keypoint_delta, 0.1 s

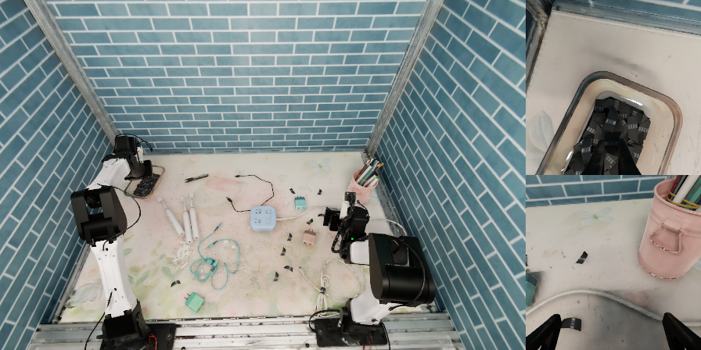R 287 819 518, 7 47 88, 100 1 -9, 92. L -485 815 697, -12 85 52, 98 0 22, 14. Camera 881, 0 76 65, 100 0 0

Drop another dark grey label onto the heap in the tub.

R500500500500500500500500500 L501497499520500503476500493
